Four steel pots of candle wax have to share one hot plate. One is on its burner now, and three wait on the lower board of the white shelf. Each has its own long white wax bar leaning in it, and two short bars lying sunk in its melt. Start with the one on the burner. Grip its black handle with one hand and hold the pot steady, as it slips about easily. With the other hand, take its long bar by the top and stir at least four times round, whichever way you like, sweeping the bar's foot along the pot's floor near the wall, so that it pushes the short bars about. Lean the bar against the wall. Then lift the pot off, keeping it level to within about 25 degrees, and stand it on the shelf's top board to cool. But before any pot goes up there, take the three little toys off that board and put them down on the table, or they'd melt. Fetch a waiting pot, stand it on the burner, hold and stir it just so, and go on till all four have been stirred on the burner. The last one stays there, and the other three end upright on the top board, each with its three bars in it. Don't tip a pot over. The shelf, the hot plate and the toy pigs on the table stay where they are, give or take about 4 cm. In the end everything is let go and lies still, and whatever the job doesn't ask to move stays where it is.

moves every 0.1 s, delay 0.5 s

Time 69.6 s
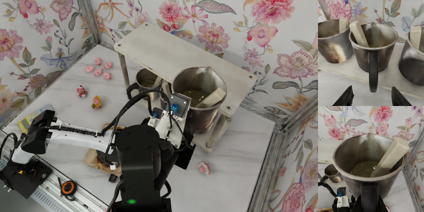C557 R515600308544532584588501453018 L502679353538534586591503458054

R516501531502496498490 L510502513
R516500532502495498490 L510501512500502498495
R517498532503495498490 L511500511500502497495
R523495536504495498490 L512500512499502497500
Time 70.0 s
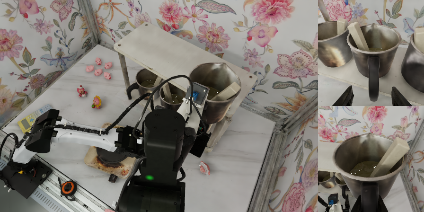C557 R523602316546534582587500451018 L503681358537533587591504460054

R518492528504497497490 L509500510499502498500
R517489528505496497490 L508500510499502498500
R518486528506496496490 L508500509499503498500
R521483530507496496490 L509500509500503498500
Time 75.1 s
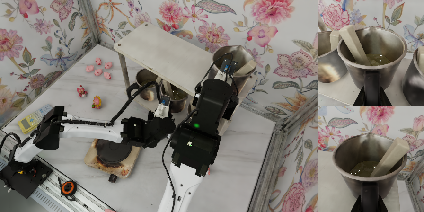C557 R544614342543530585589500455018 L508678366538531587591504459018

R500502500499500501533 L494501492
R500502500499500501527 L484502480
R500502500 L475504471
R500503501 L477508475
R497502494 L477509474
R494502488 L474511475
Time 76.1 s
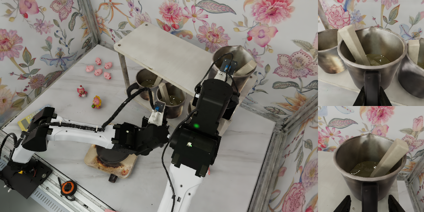C557 R544614342543531585589500455049 L503674355541531586590501456018

R485510475497500502500 L473514486502498504490
R481513478495499502500 L469515489502501505490
R477519480493499503500 L464517491503504505490
R472526477491498503500 L456519490503506506490
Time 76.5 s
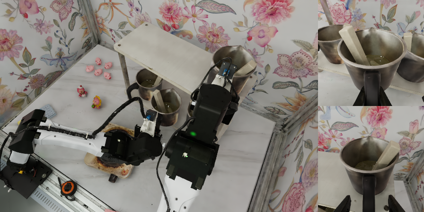C557 R540610334544528585589500454049 L496674346543531585589499455018

R481523482492499503500 L470515494503505505490
R479526491491498503500 L475513494502508503490
R475533502488497503500 L475515493502512502490
R467542509485494504500 L465521493502516504490
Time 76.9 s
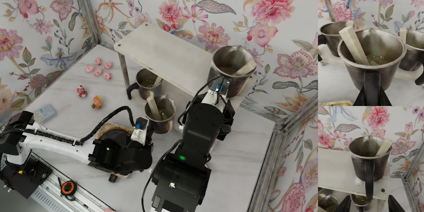C557 R533608324542527586590500456049 L488674339546531583588498452018

R476538507487497504500 L476519494501514505490
R478536505487498503500 L480517492500516503490
R475536505486498503500 L481516489500518502490
R468539507485495503500 L473521488500521504490
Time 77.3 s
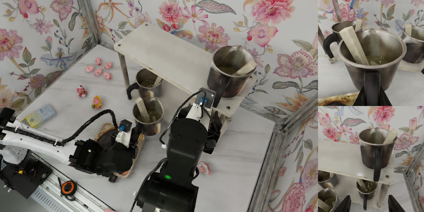C557 R524610319538531587592499461049 L476674338551529581585499447018

R477536507487497502500 L481520489500518505490
R478537507486498502500 L483518488500519504490
R475538507486497502500 L482519485499520503490
R467541508485495502500 L474522485499523503490
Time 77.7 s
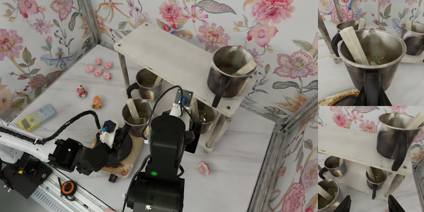C557 R514617320530540587595497469049 L465675337560529575578500437018

R476535507487497501500 L481520486500519504490
R476536506486498501500 L483518485500520503490
R474537506486497501500 L482518483500521503490
R466539507485495501500 L475521482500524503490
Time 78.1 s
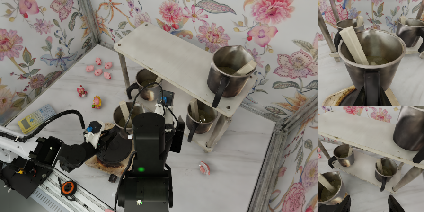C557 R504623322522549585597497476049 L455675336569529566569501427018

R474532505488497500500 L482520483500521504490
R474531504488497500500 L487523483500520506490
R473531504488497500500 L489527484500519507490
R466533506486495501500 L485532484501519508490
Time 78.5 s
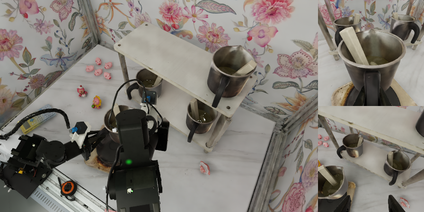C557 R494630323515557581599496484049 L445676335578529556558500419018

R474528505488496500500 L489530485501517508490
R473527505489496501500 L498530485501514507490
R470528503489495501500 L505531486500512506490
R462530504488493502500 L507533486500510505490
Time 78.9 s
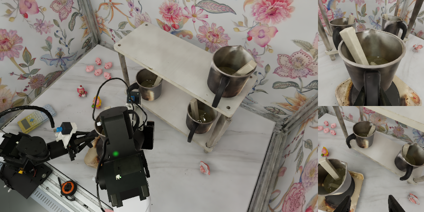C557 R484638324508565575600497492049 L436676333585526545547499412018

R469527504489495501500 L507526487499509503490
R471530506487495501500 L509517488499508500490
R470531508486495501500 L510511489498508498490
R465534510485494501500 L510514489498508499490
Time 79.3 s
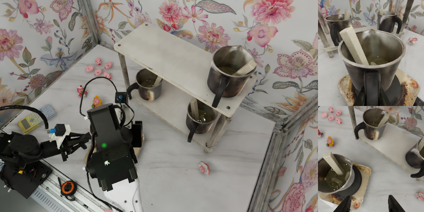C557 R475644326504572569600497498049 L432681332587529540541501409018

R471532506487495501500 L509514488498508499490
R478533508485497500500 L508513489498508500490
R484530510486498500500 L507513489499508500490
R484529514486499499500 L507512489499508501490
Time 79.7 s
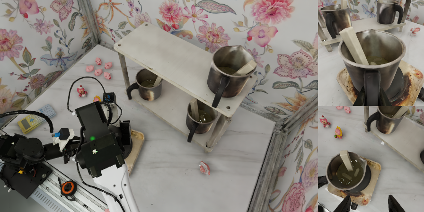C557 R465650328498578562600498505049 L431686332586532539541503409018

R487532510486499499500 L507512489499508501490
R490529506486499498500 L507512489499508501490
R494524503488500499500 L506509489498508500490
R496520502490500499500 L505507490498507501490
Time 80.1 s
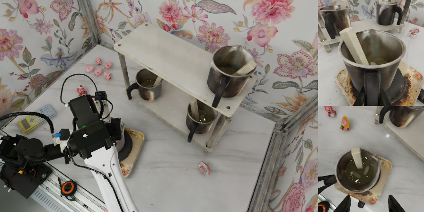C557 R457657333494584554599500510049 L432687332587531539540502409018

R498520501491500498500 L503507492499506502490
R500521502491501498500 L501508494499504503490
R500521503490501498500 L500508496499503503490
R500522504490501497500 L499507498
